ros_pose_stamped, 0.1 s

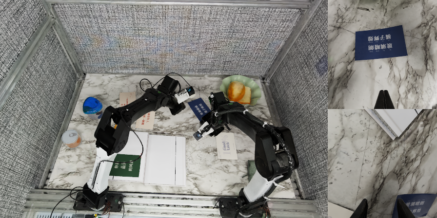R 336 -157 71, 15 29 -94, 72 62 31, 38. L 441 -53 107, 28 -60 -75, -92 -39 -3, 0. Camera -132 24 933, 56 2 -83, 4 -100 0
right_pose: {position: {x: 0.3357, y: -0.1566, z: 0.0713}, orientation: {x: 0.402, y: 0.900, z: 0.168, w: 0.010}}
right_gripper: {position: 0.0382}
left_pose: {position: {x: 0.4411, y: -0.0527, z: 0.1071}, orientation: {x: 0.776, y: -0.520, z: 0.305, w: 0.183}}
left_gripper: {position: 0.0000}

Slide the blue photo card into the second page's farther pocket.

right_pose: {position: {x: 0.3822, y: -0.1597, z: 0.0913}, orientation: {x: 0.427, y: 0.884, z: 0.181, w: 0.053}}
right_gripper: {position: 0.0395}
left_pose: {position: {x: 0.4867, y: -0.0727, z: 0.0989}, orientation: {x: 0.781, y: -0.479, z: 0.350, w: 0.198}}
